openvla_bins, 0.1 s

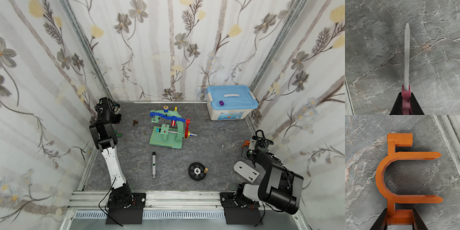R 486 252 913, 18 20 96, 93 28 -23, 30. L -418 56 1066, 2 43 90, 100 6 -5, 9. Camera 897, 0 -63 -78

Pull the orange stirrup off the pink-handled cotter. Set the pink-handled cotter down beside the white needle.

127 126 125 129 130 120 42 134 132 120 129 132 133 0
